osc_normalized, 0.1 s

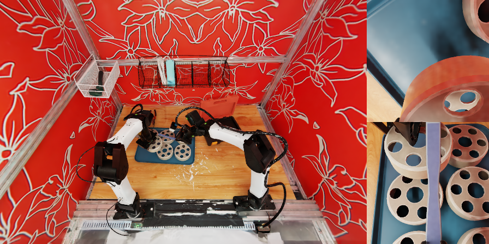R 332 71 140, 15 72 -68, 98 -19 2, 12. L 315 238 101, 1 -1 -100, 80 -60 1, 41. Camera -143 45 865, 64 -2 -77, -5 -100 -2

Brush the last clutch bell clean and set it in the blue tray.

[0.003, 0.001, -0.003, 0.000, 0.000, 0.000, 1.00, 0.000, 0.000, 0.000, 0.000, 0.000, 0.000, 0.55]
